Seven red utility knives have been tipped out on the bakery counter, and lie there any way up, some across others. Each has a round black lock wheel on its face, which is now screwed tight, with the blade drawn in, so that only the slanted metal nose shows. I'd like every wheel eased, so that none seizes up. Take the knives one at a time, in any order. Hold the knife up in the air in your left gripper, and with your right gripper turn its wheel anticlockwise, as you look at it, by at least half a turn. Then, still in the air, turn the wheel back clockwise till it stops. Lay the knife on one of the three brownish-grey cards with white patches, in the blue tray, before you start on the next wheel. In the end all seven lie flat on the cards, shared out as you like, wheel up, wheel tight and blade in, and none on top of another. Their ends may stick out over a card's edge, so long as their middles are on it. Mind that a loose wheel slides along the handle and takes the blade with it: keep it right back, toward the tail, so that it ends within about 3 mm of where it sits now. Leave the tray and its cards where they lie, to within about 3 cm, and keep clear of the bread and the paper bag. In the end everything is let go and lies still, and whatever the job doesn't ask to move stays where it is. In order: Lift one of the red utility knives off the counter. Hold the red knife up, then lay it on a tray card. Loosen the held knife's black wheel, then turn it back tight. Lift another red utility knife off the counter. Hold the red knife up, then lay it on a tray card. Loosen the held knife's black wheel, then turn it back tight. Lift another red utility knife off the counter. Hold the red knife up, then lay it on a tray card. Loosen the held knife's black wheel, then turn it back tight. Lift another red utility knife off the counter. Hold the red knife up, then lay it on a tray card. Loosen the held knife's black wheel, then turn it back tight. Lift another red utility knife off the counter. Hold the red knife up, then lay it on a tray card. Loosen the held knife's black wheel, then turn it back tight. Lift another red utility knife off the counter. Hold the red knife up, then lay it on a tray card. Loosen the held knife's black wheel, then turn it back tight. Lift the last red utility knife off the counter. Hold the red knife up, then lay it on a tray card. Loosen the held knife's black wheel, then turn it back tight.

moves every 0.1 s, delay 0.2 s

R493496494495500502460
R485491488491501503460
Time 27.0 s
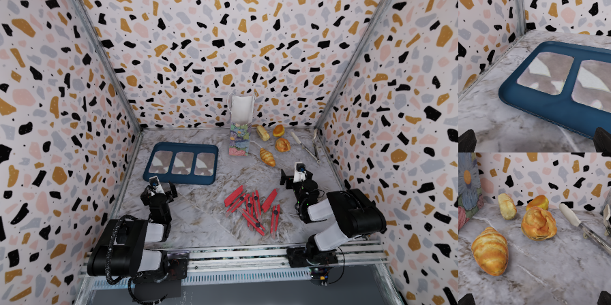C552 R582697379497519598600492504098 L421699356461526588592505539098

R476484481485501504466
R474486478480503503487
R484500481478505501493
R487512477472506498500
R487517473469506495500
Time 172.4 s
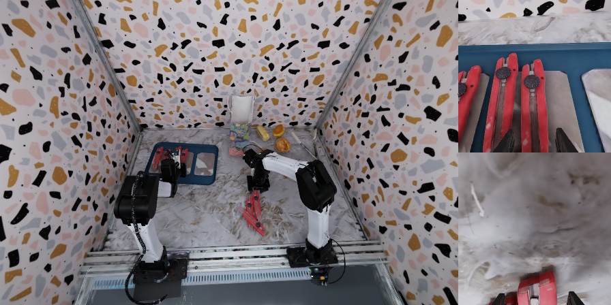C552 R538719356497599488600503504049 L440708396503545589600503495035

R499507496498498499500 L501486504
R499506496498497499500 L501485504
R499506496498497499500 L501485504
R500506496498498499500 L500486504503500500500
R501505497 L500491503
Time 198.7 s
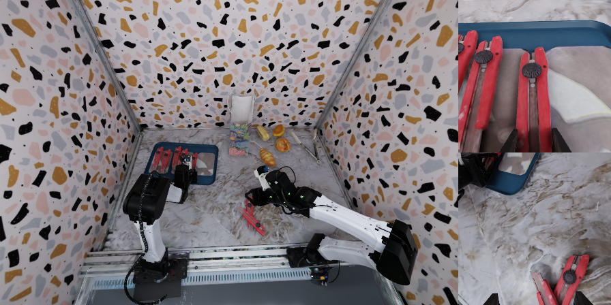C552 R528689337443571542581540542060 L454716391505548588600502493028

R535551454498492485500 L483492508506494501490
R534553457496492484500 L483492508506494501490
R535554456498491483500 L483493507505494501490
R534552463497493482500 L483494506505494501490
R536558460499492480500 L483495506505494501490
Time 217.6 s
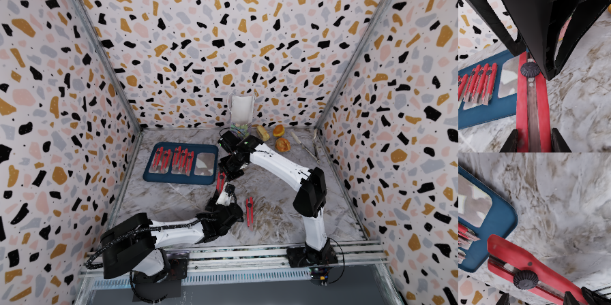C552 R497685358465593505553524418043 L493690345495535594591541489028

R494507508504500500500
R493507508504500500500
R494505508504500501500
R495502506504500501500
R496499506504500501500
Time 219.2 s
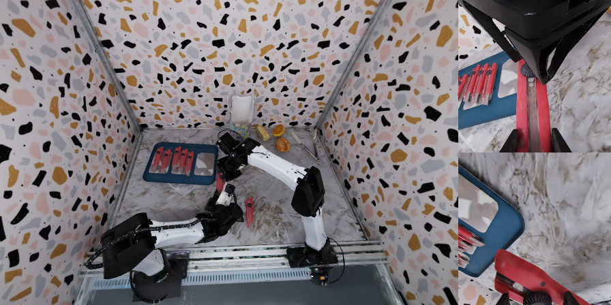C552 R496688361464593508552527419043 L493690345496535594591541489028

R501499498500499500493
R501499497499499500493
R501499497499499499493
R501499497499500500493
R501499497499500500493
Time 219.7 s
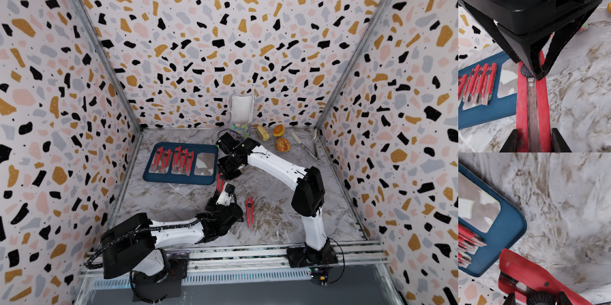C552 R495688361464593509551528419032 L493690345496535594591540489028

R501499498499500500493
R500499499500500500493
R500498500500500501493
R499498501500500501493
R499498501500500501495
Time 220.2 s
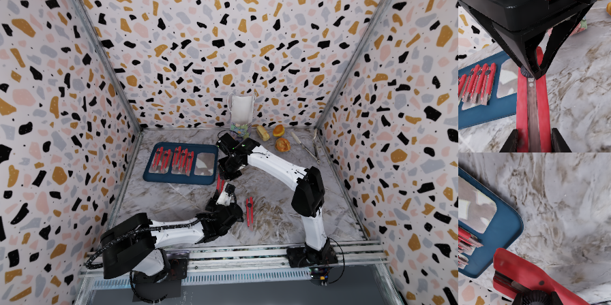C552 R496689360465593508552527419022 L493690345496535594591540489028

R499498501501500501495
R499498501501500501506
R499498501
R499498502509478498500
R499498502518456496500
R499498503525437494500
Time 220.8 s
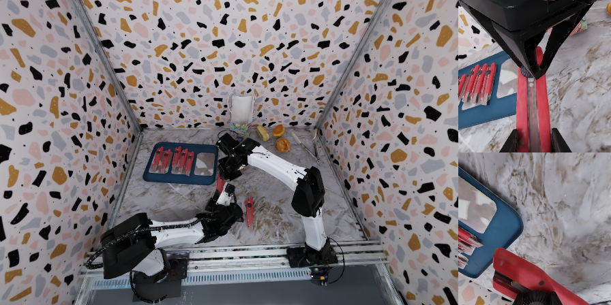C552 R496689360465593508554527421021 L493690345496535594591540489028

R500498503529428493500
R500498503531423492500
R500498503531421492500
R500498503532419492500
R500499503532419491500
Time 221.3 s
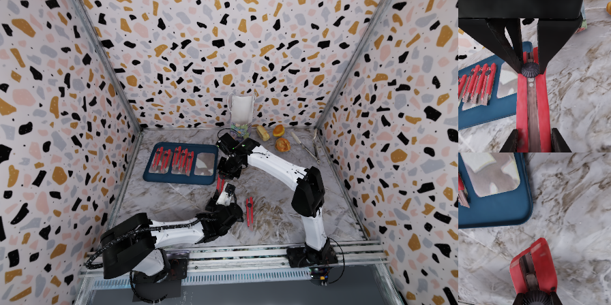C552 R496689361464593508593536495021 L493690345496535594591541489028

R500499503532419491500
R501499503532419491500
R501499504532419491500
R501499503532419491500
R501499503532419491500
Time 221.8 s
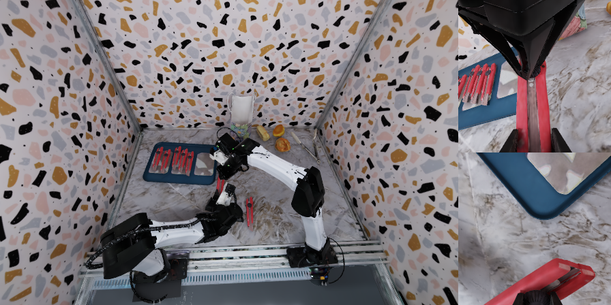C552 R496689361464593508554514583021 L493690345496535594591541488028

R501499504532419491500
R501499504532419491500
R501499505532419491500
R501499506526434493500
R501499506521448494500
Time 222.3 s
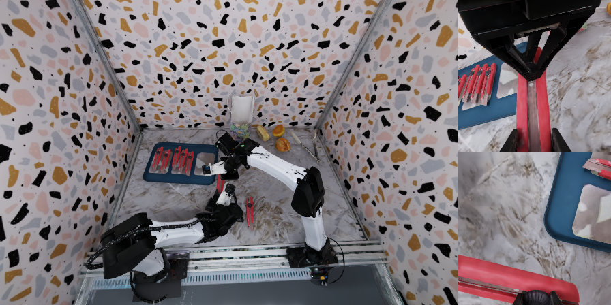C552 R495688361464593507461478589021 L493690345496535594591540489028

R502500506514465496500
R502500506510477497500
R502500507503494499500
R502500508497508500500
R502500508489530503500
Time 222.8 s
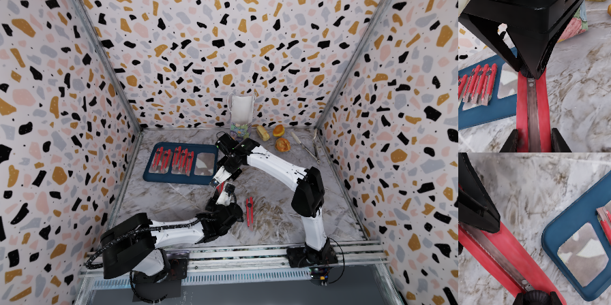C552 R495688361464593507426467558021 L493690345496534594591540490028

R502500509481549504500
R502501509476562506500 L500502499
R502501509473569506500 L500502499
R502502509471573507500 L500503500
R502503510470574507500 L500503500
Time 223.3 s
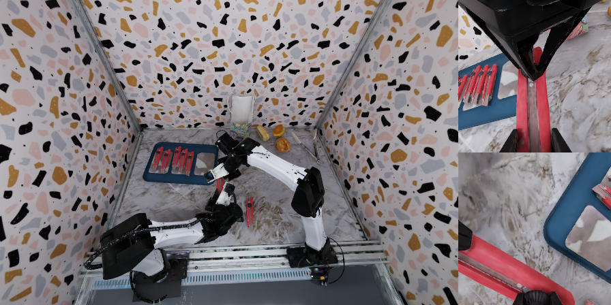C552 R495687361464593508464479591021 L493689345496534594591539490028

R503503510470575507500 L500504500
R503503509470575507500 L500504500
R502503509469576507500 L500504500
R502503509469576507500 L500504499
R502503509469576507500 L500504499
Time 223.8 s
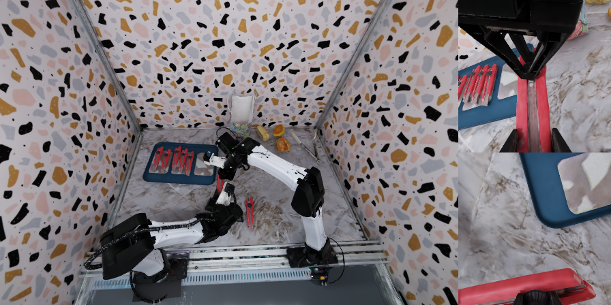C552 R496687361463593508548511587021 L493689345496534594592539490028

R501503509470576507500 L500504500
R501503508470575507500 L500503500
R500502508470575507500 L500503499
R500502508470575508500 L500503500
R499502508470575508500 L500503500
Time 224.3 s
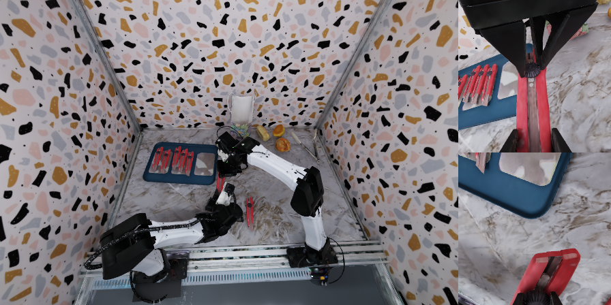C552 R496687361464593508593535511021 L493689345496534594592539490028

R498502508471575508500 L500503499
R498502508471575508500 L501503499
R496501507476563507500 L501503499
R494500506481550505500 L501503499
R494500506488532504500 L501503499
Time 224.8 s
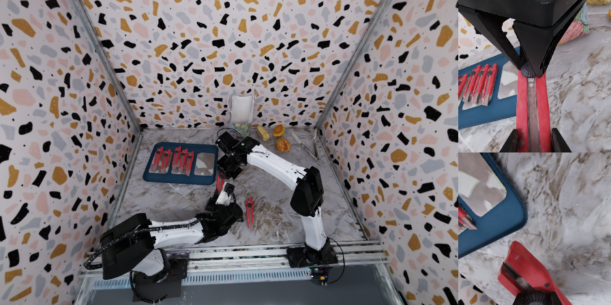C552 R495687361465593508562530427021 L493689345496534594592538491028

R495500507493519503500 L501503499
R495499508497512502500 L501502500
R495499508499508502500 L501502500
R494498508500506502500
R495498509500505502500
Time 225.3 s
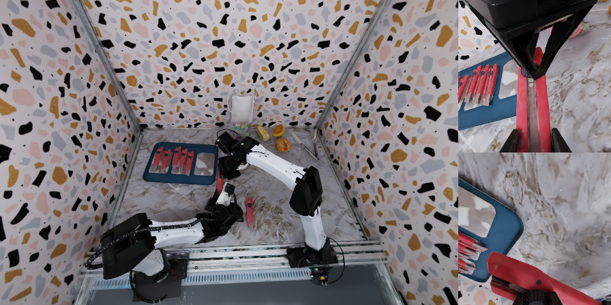C552 R495688360466594507542522412021 L493690345495534594591541490028

R494497508500504502500
R494497507501502503500
R494496506502502503500
R495496506503501503500 L502500499
R495496506503501503500 L502500499
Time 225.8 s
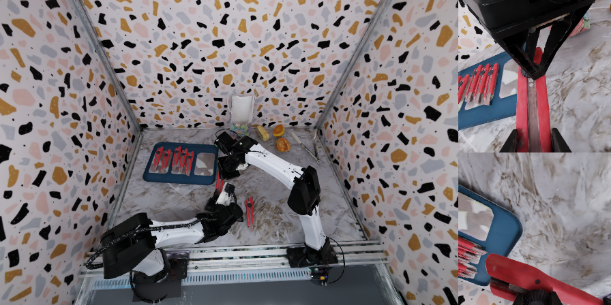C552 R495688360467594506539519410021 L493690345495534594591541490028

R495496506503500503500 L502500499
R495496506503500503500 L502500500
R495496505503499503500 L502500500
R495496505503499503500 L502500500
R496497505503500502500 L502499499
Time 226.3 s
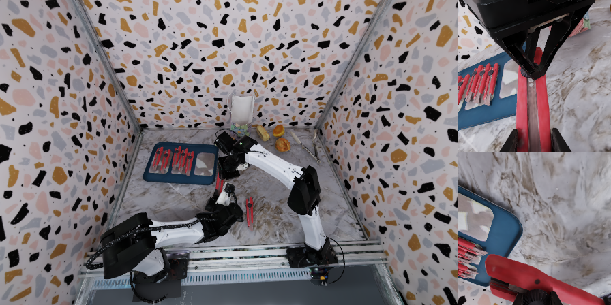C552 R495688360467594506539519410021 L493690345494534594590541490028

R497497505502500502500 L502499499
R497497505 L503499499
R498497504 L503499499
R498498504 L503500499
R498498504 L503500499
R498498504 L503500499
R498498504 L503500499
R498498504 L503500499
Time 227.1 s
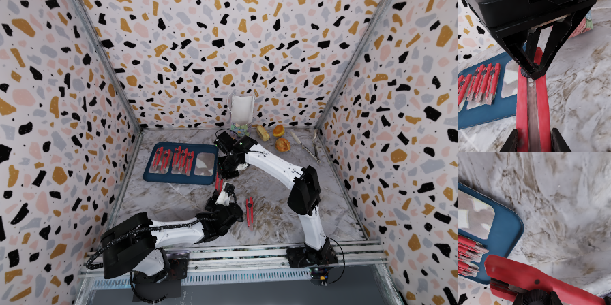C552 R494688361466594506539520410021 L492690345494534594591541491028

R498498504 L503500499
R498498504 L503500499
R498498504 L503500499
R499498504 L503500499
R499498504 L503500499
R498498504501502501539 L503500499
R498498503500505501539 L503500500
R501500498498504499522 L502499500
R505503490495502496500
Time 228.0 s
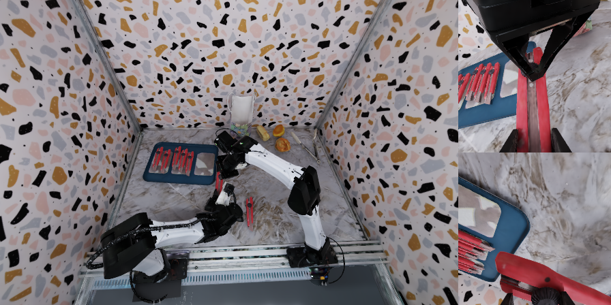C552 R492687364462592511535525410059 L493690345494534594591540491028

R505503489496500496500
R504503489496499496500
R505501486496498496500
R506500482497498496500
R510491482497498496500
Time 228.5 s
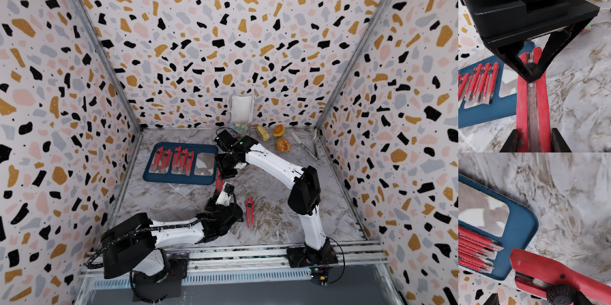C552 R492687364462592511531524408060 L493690345494534594591540491028

R514482481497498496500
R519470481497498496500
R522459479497497496500
R535465483497497496500 L493505510499498496490
R552481485494496493500 L482507522500494492490
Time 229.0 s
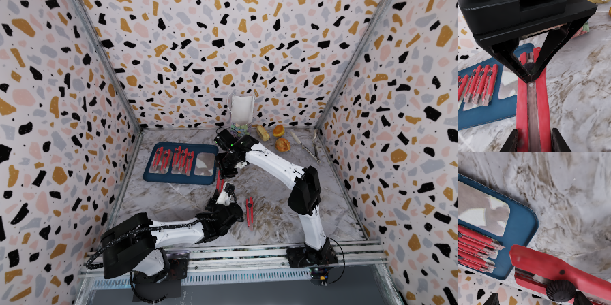C552 R491681365460590513530527408060 L495690345499535594592538487028

R569509483489496487500 L471507536501490488490
R571528481485495484500 L466508544502488486490
R567535477484494484500 L469507545503489485490
R549529470490479484500 L472506545503491486490
R533521464497465483500 L472505545504492487490
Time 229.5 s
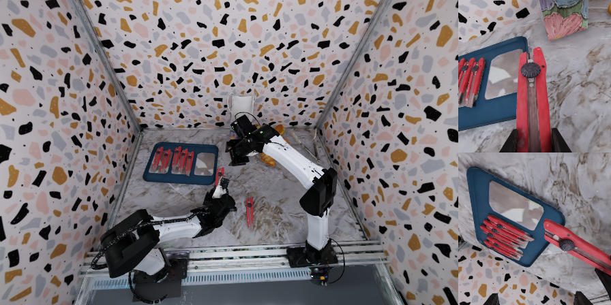C552 R506672375456587523524536410060 L489695355501541591596526487028

R521517460502453482500 L471504545504492488490
R519518458499460483500 L478499534505493490490
R519519458500458482500 L479496535505494491490
R520519458502455481500 L478494540506494491490
R520519458504450480500 L473495548505493491490
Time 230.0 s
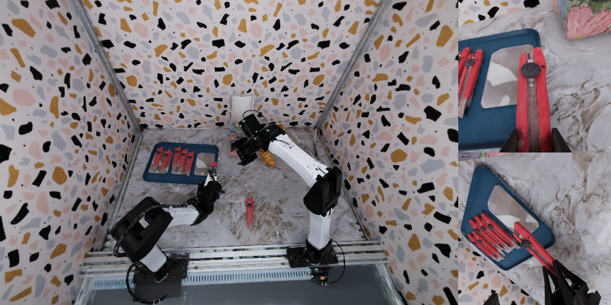C552 R510673376456587523555546431060 L483702367503544589598515489028

R520519458500459482500 L475491541506492493490
R523525453494470482500 L478489541507493493490
R525531448489480482500 L477490543507494494490
R527536443486485481500 L473494549506494494490
R524531447486488483500 L472492541506492495490
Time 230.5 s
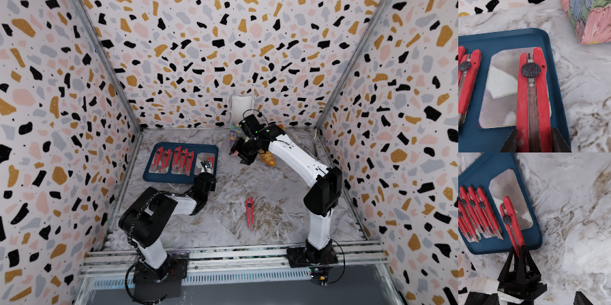C552 R511675375457587522580549464060 L477706379506547588599508489028

R526533445486488481500 L473492540507493495490
R529537443486488479500 L474492542507494496490
R533543437485488477500 L471495549506494496490
R531536443485490479500 L471492539507493497490
R529527452486491482500 L477488527507493498490
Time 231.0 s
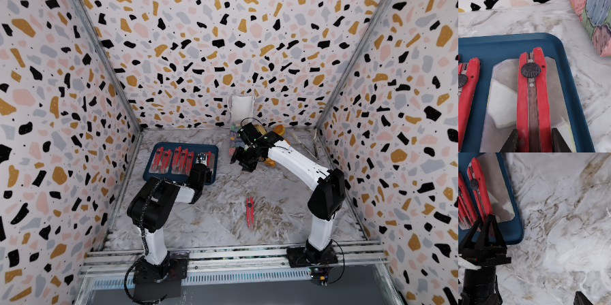C552 R513682368463591518587541471060 L471710392508548587599502489028

R531529450487490481500 L483494516507493499490
R536538441486488478500 L485501514507493499490
R535536441485489478500 L484500514507492500490
R535537441485488477500 L484499513507492500490
R537538441486487476500 L483496513508492499490
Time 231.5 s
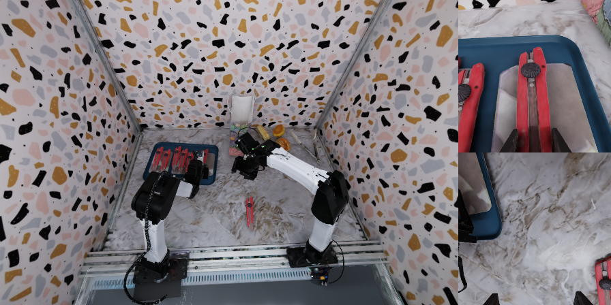C552 R515690361470594516591533477060 L468715395509549587599501489028

R538534444485488477500 L483494513508492499490
R536526451485491480500 L483493512507492500490
R537524453486491480500 L483494510506492500490
R540530448485489478500 L482496510506491500490
R542533443484488476500 L482497510506491500490
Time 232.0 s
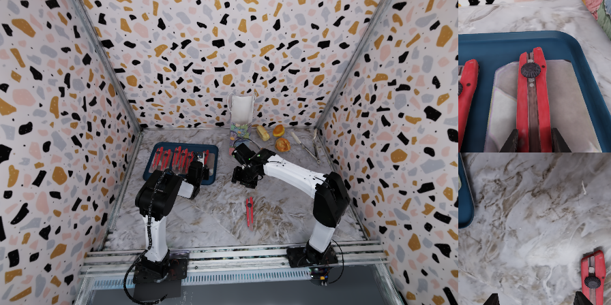C552 R516696356475596515595527483060 L469716396510547588599501489028

R539527447484489478500 L482497509505491500490
R538523450485490479500 L481497509505491500490
R539521452486491480500 L480497508504491500490
R540522451485491479500 L480498508504491501490
R540520452485491479500 L481498508504491501490
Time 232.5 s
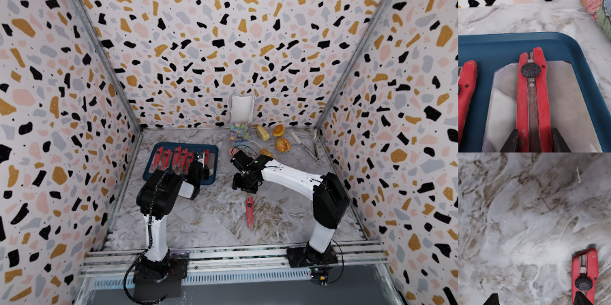C552 R518702351481597513597520489060 L469716397510546588599501489028

R540518454485492480500 L481499507504491501490
R541519454485492479500 L481499507504491501490
R541519453485492479500 L480499507504491501490
R541517453485492479500 L480499507503491501490
R540515455485493480500 L480499507503491501490
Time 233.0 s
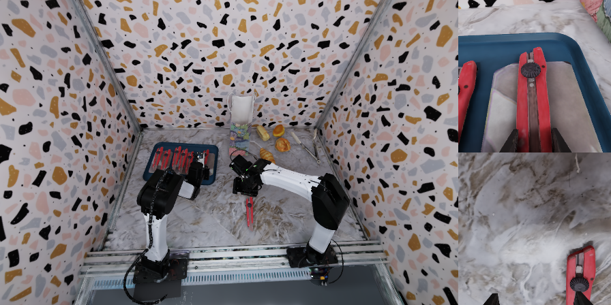C552 R519705348484598512598517492060 L469716397510545589599500489028

R540513458485494481500 L480499507503491501490
R540512459485494481500 L483499506503492500490
R540512459485494481500 L484498505502493500490
R541512459485494481500 L487498504501494500490
R541512459485494481500 L492497502501496500490
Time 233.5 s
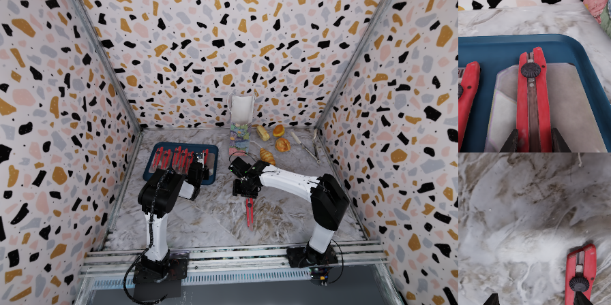C552 R519706347485598512598516493060 L467717398507544590600501492028

R539510461485495482500 L498498501
R535506466486497484500 L502498500
R531503472488498486500 L503498500
R528502475489499487500 L504498500
R525502478490500489500 L503498500
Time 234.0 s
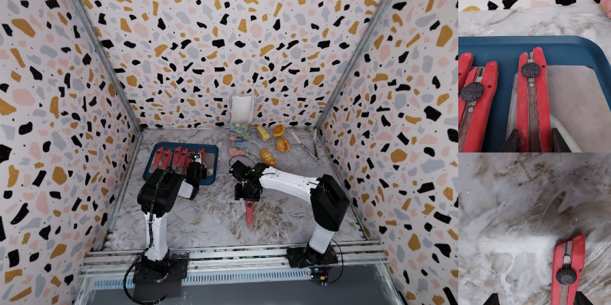C552 R523708342491599507600509497060 L464717399502543590600502496028

R522502481491501490500 L503498500
R518502485493501492500 L503498500
R514501488494501494500 L503498500
R510501491496501495500 L502498501
R507501494497501497500 L501498501
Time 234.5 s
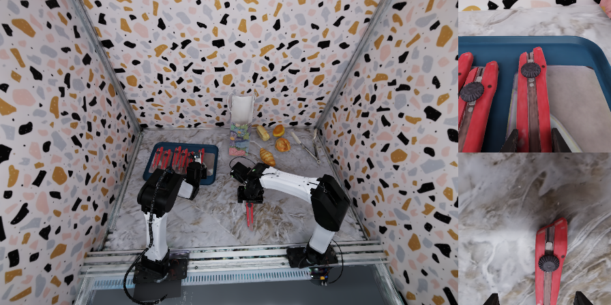C552 R527709339498600501600502498060 L464717399502543590600502497028

R504501497 L501498501
L501498501
L501498501
hold
hold
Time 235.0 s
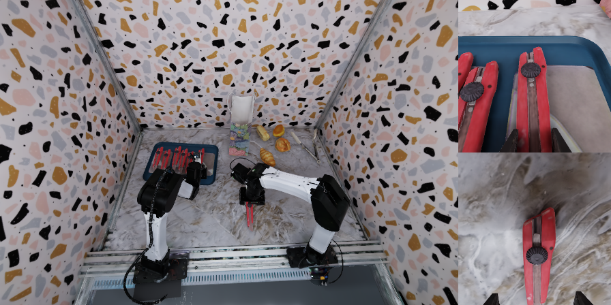C552 R529709337501600499600499498060 L464717399502543590600502496028

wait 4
R499510502501500501487 L500499500500500500514
R500520504501500502487 L500499500500500500507
R499526504501500502493 L500499500500500500506
R496528505
R495526506 L500494499
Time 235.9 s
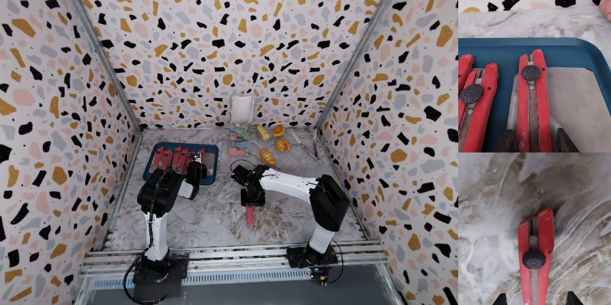C552 R530713336501600499600499497048 L464716399503543590600501496035

R495527506 L500486499
R496519505 L500481499
R496512505 L499478499
R497507505 L499483498
R498506503 L499491496497500501500
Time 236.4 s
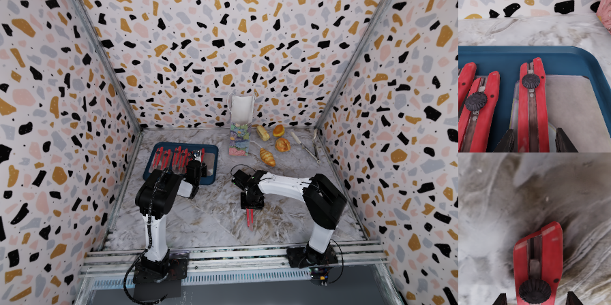C552 R529719337499600500600501497048 L464710400503540591600501496035

R499506502 L499496495496500501500
R500505502 L499497496496500501500
R500503501 L498495496497500501500
L499492497497500501500
L499494497
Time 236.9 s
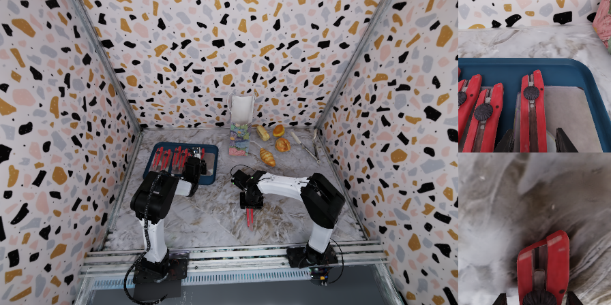C552 R529721337499600500600501497048 L464706400503541591600501496035

L500497497
L499500497
L499502496497500501500
L499502497
L499501497
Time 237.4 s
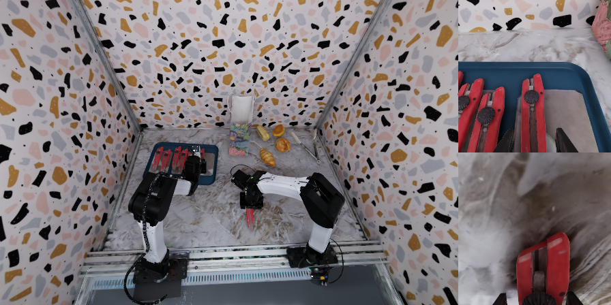C552 R529721337499600500600501497047 L464705400503541591600501496035

L499500498
hold
hold
hold
hold
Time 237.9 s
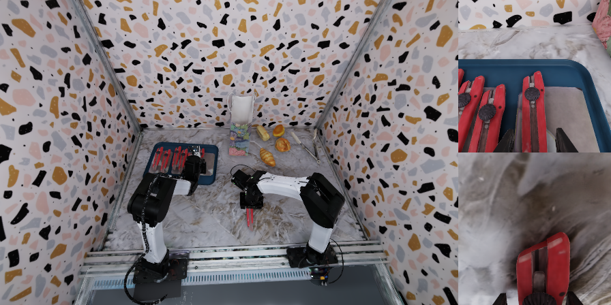C552 R529721337499600500600501497047 L464705399503543590600502496035

hold
R500500501500500500460 L505495487500500500528
R500500500500500500460 L510490474501500500528
R500500500500500500468 L515488461500500501515
R500500501500500500468 L516492455
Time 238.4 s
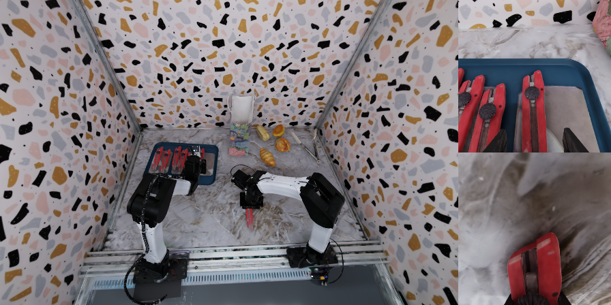C552 R529721337499600500600501497032 L465702397503542591600501496062

R500500501500500500468 L512498455498498502500
L503506468497497502500
L501508467496497503500
L503507464496497504500
L508504455496498505500
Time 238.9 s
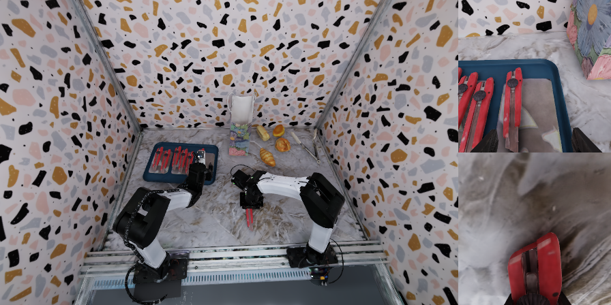C552 R529721337499600500600501498032 L472695384506539592600501493062

L505505466497498504500
R500491500 L501507467497495502500
R500482500 L500511464496493500500
R500474500 L504511455496492499500
R500478499 L501510466497494499500
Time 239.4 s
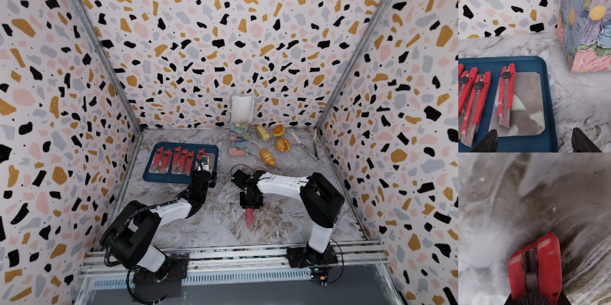C552 R529720338499600499600501498032 L478690371506538592600502493062

R498477504 L498510468497492500500
R495474508 L497512465497491501500
R490470514 L501511456497492502500
R494479509 L498512467497493502500
R494482509 L493513469497492505500
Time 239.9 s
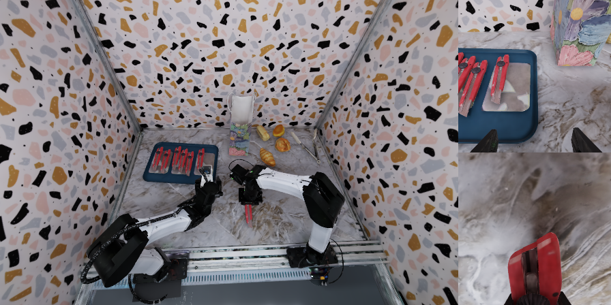C552 R525712341498600501600502497032 L485686357507536593600496494062

R492481510497500497490 L493514466497492508500
R485474517 L499510457498494510500
R478472517500502504490 L500506456499496514500
R476473513501503508490 L497503459501496519500
R478479508500503510490 L495501467502496519500
